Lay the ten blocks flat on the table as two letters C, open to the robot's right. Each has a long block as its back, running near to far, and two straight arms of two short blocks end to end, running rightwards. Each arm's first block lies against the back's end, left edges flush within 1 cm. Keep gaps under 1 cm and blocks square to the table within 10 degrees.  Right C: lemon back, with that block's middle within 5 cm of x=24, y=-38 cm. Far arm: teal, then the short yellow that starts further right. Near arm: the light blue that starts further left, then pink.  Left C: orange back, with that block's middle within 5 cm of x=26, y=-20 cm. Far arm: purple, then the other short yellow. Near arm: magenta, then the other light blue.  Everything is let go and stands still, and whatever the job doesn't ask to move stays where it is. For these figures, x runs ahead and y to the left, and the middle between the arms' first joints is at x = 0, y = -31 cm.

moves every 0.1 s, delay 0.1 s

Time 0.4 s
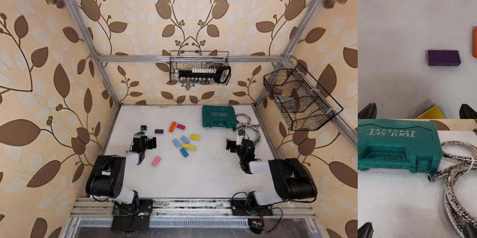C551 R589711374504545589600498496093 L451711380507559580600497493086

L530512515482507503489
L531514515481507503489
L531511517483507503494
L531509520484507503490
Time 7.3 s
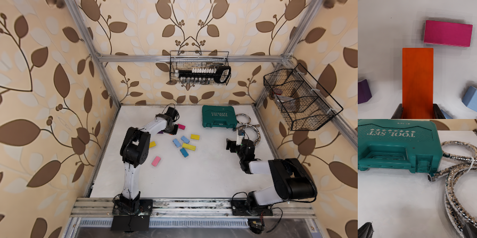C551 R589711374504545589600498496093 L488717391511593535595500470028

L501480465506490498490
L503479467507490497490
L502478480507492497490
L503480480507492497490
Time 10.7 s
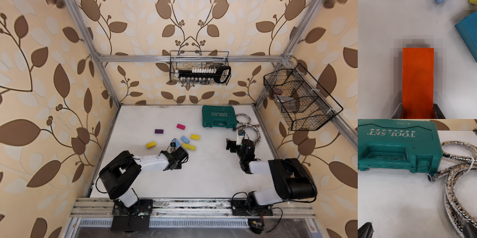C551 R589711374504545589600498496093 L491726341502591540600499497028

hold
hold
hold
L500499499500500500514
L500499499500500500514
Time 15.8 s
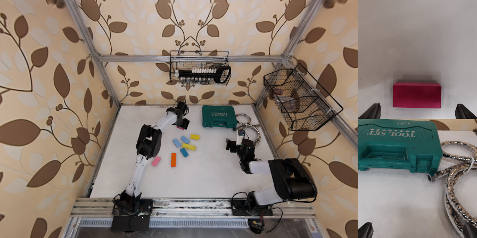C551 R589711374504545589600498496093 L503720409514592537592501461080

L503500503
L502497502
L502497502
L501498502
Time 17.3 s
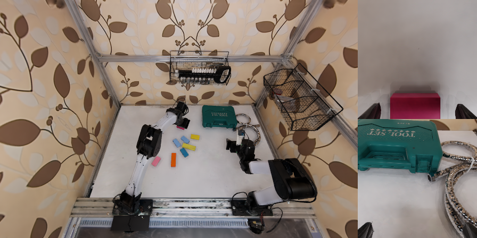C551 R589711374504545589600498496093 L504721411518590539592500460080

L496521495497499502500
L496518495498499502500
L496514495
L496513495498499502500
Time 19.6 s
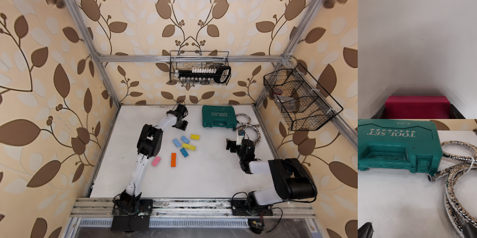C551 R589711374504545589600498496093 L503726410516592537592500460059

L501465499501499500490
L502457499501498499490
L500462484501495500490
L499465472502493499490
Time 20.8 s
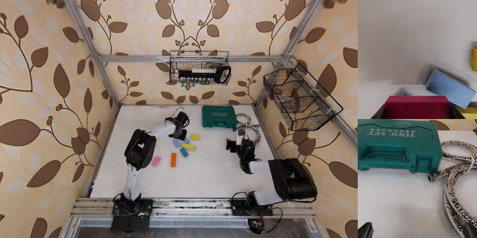C551 R589711374504545589600498496093 L499717379508595532596502471059

L501478465509491496490
L501480465508491496490
L500482464508491496490
L499485463507491496490
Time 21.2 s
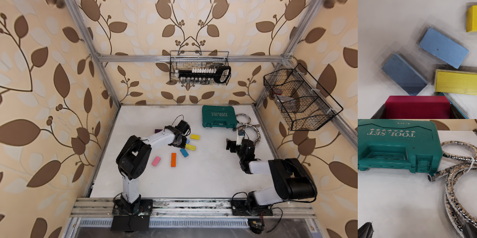C551 R589711374504545589600498496093 L498716367506594533597502476059

L498486462507491496490
L498487462507491496490
L498488462507490496490
L499488476507492497490
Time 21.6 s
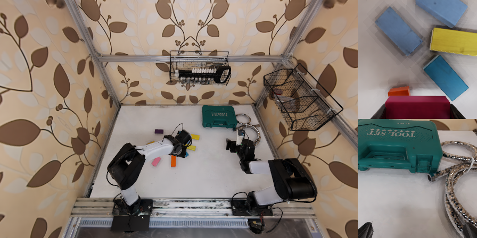C551 R589711374504545589600498496093 L497716350505594535598502481059

L498490476506492497490
L495493472506491497490
L492496462505491498490
L496493472505493497490
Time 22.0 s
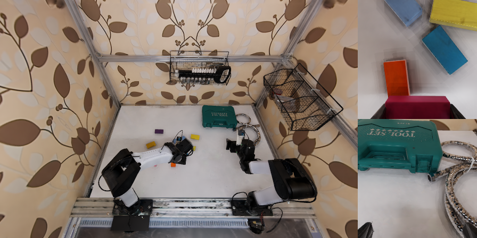C551 R589711374504545589600498496093 L497717342503593536599502485059

L495495474505491497490
L493498472505490498490
L491500472504491499490
L493503477504492498490
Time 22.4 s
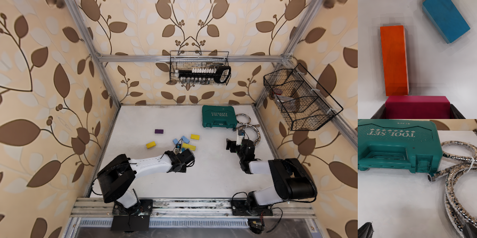C551 R589711374504545589600498496093 L497718331502593537599502489059

L493506487504491498490
L494510495505493498490
L497510501505495497490
L499508504505497497490
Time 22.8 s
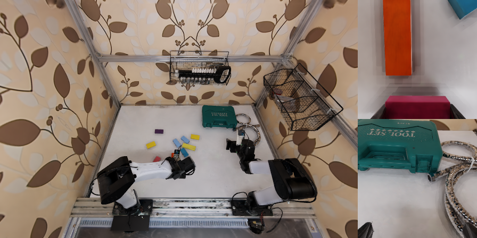C551 R589711374504545589600498496093 L495722326500593537600502495059

L499508506504497498490
L499506508504498499490
L498506508504498499490
L497504507504498499490
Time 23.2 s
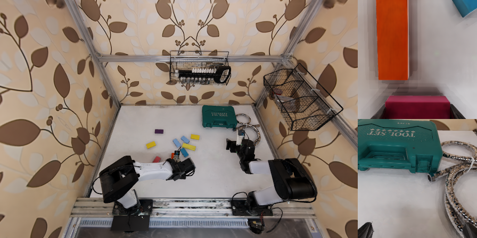C551 R589711374504545589600498496093 L496725327501593537600500496059

L495501509504498500490
L495499511503499500490
L494498512503499501490
L495498509
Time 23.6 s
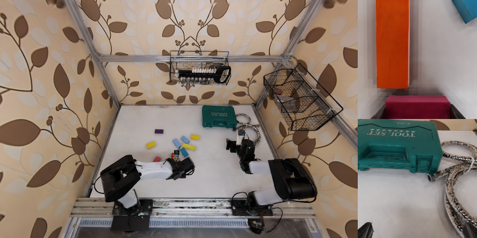C551 R589711374504545589600498496093 L496726328501592538600500497059

L497498505
L498498503
L498498503
L498498503
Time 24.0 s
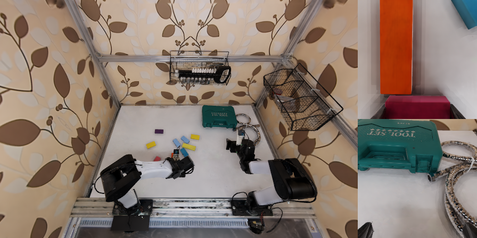C551 R589711374504545589600498496093 L495726329501592539600500497060

L498498503
L498498502
L499498501
hold
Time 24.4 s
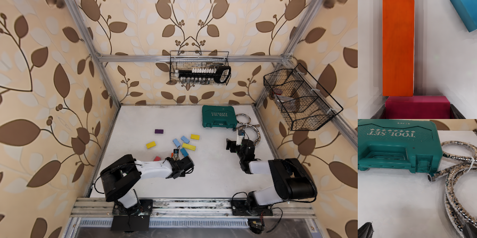C551 R589711374504545589600498496093 L495726330500592540600501497060

hold
hold
L500499500500500499514
L500499500500500499514
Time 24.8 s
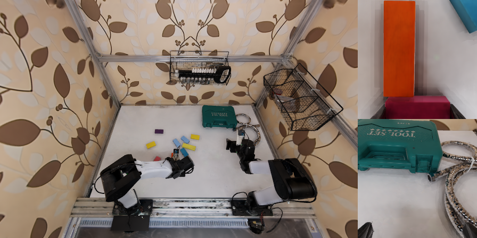C551 R589711374504545589600498496093 L495726330500592540600501497060

L500499500500500499513
hold
hold
hold
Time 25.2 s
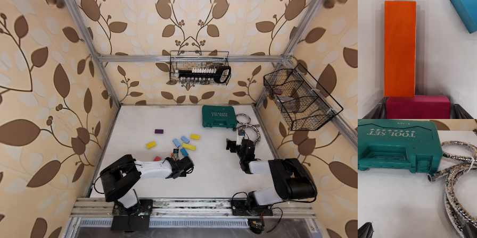C551 R589711374504545589600498496093 L495726330501591540600501497072

L500489499
L500478499
R493501499496495500500 L499467499500503500500
R487501499491490500500 L500460501500505500500
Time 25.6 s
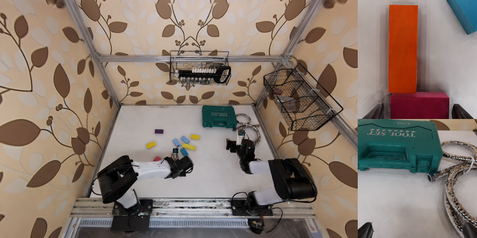C551 R589712374504545589600498496093 L494722330501591541600500497072

R476501499487484499500 L488463504499510501500
R466499499484480498500 L475468506498514502500
R473502497487485498500 L477481502497512503500
R472508492485485498493 L474490501496514503500
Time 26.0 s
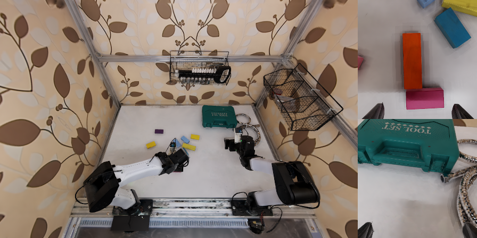C551 R583710375494553585600498508093 L490710334506590544600497492072

R472511489484485497493 L470500500495516505500
R472507492486485497500 L466502502495515504500
R470504494487484496495 L466499504496517502500
R470507493486484496495 L468499505496519501500
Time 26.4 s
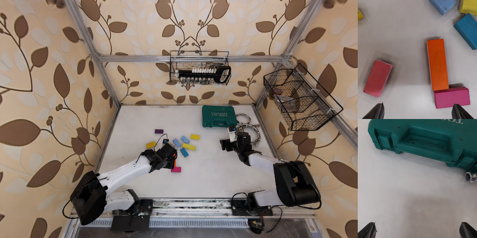C551 R575711374483564575597497524085 L477707337508590543598500482072

R471509492485485495500 L470501505496519501500
R471511491484484495495 L471504505497521500500
R471512489484484494495 L472506505497522499500
R473512489484485494500 L474506506497521499500
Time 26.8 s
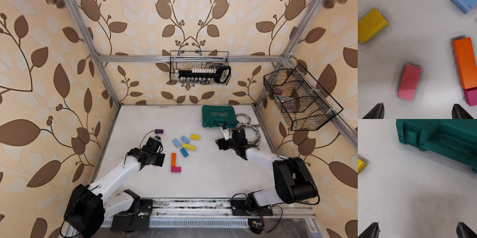C551 R567711374477571566593497536079 L465707340510591541596502473072

R469512488483483493494 L477509508499523498500
R465512488482481491495 L480514509499525497500
R462512487481479490492 L490514506499521497500
R461512485481478488494 L504509504500517496500
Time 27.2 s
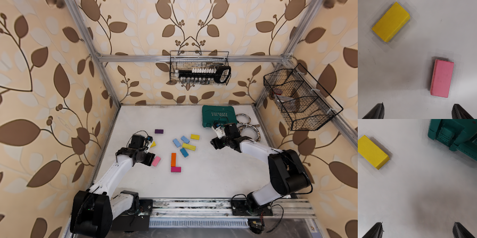C551 R555713374472582550584496554070 L450711343513592536592502461072

R464514483480478487492 L513501503502513496500
R465515481480478486495 L513499504502509495500
R467515480481478485493 L511499503501506496500
R468515479481478484495 L511500503500504496500
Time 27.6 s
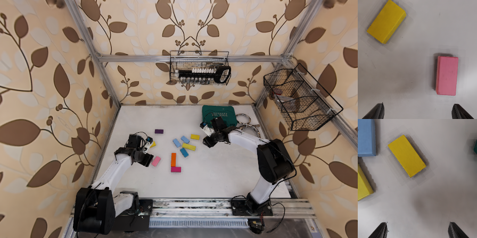C551 R543714373472590534572496569062 L451711343516592536588502453072

R470514479482478482493 L509500502500503496500
R473514480483480481500 L506500502500501497500
R486513480486485484500 L504499501
R492512480487487485500
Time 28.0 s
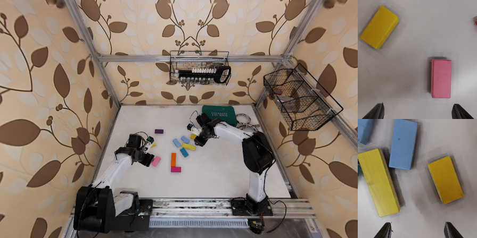C551 R528716372479596517554497584054 L453711344521591535587500450072

R496511481488489485500
R494510486490489486500
R492510485491489488500
R499510484491492490500
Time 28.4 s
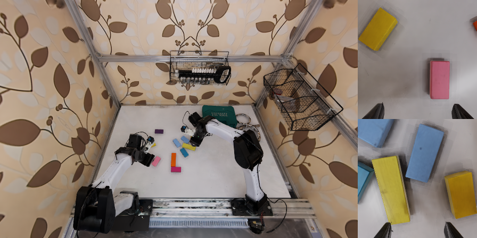C551 R524717371486598511546497589054 L454711344521591535587499450072

R502509485492493490500
R502509487492493490500
R499508488493492490500
R498509488492492489500
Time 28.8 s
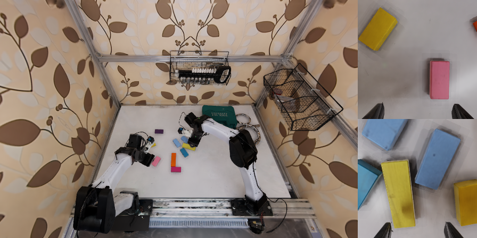C551 R522718370490599508541497591054 L454711344521591535587499450072

R499509487492492489500
R501509487492493490500
R505508486493495491500
R508507486494496493500
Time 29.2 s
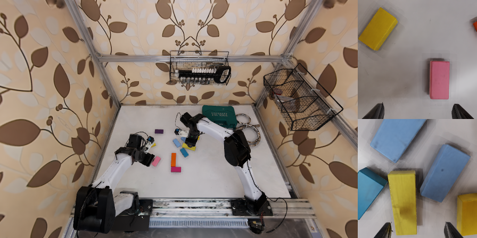C551 R519719370495600505534497594054 L454711344521591535587499451072

R508506487494497494500
R507506489495498495500
R507506489495498495500
R506506491495499495500
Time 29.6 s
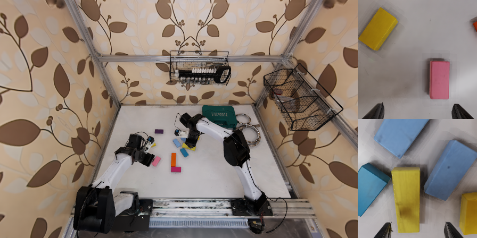C551 R520719369497600503533498594054 L454711344521591535587499451072

R504505493496499496500
R502503496
R501500498
R500498500
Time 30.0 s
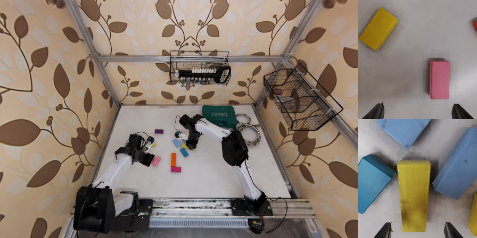C551 R521721367501600499532500595054 L453711344521591535587499451072

R499498501
R499498502
R499498502
hold
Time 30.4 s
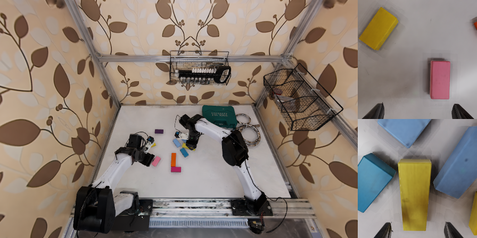C551 R521720367501600499532500595054 L453711344521591536587499451072

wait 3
R500502498
R500505496
R500509496
R500512496
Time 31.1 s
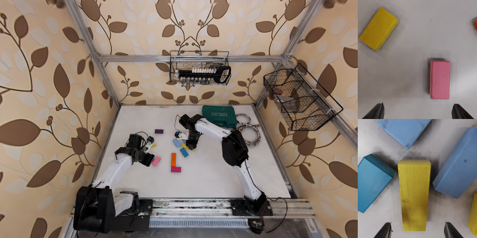C551 R521721367502600499532500595054 L453711344521591536587499451072

R499510499
R498510501
R498510501
R499511500
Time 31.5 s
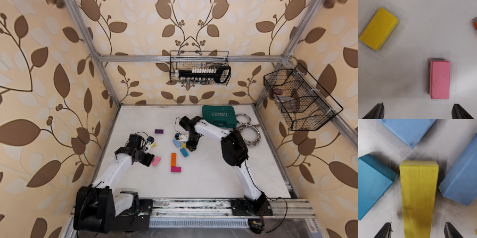C551 R521724366502600499532501595054 L453711344521591536587499451072

R500511500
R500508500
R499506500
R500505500
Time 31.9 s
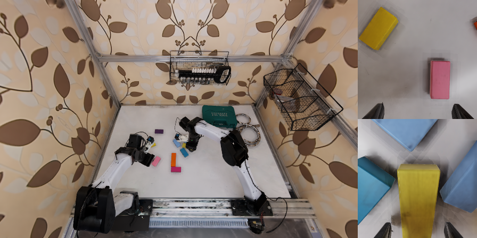C551 R521725366501600499532500595054 L453711344521591535587499451072

R500505499
R500505499
R501504499
R500503499
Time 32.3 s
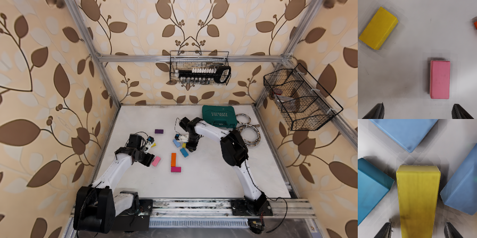C551 R521726366501600499532500595054 L453711344521591535587499451072

hold
hold
hold
hold
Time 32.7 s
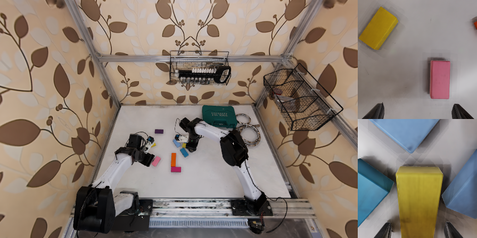C551 R521727366501600500532500595054 L453711344521591535587499451072

hold
R500499500500501500460
R500499500500501500460
R500499500500501500464
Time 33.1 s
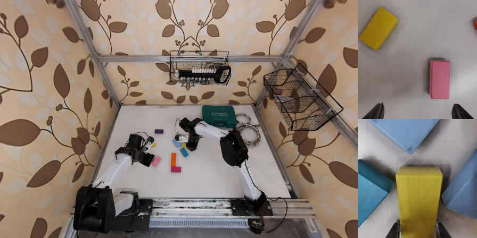C551 R521727366501600500532500595032 L453711344521591535587499451072

R500500499500500500473
R500500499500500500473
R500500500500500500473
R500488500
R500476500
R500465499500504500490
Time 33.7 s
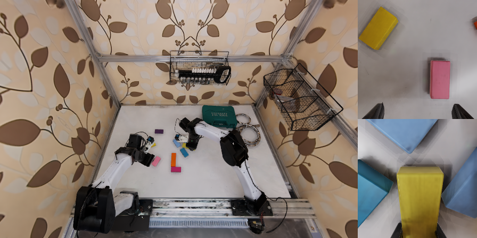C551 R521727366502600499532500595028 L453711344521591535587499451072

R500455500501507501490
R503461494501515501490
R507468488500521500490
R510473480500525500490
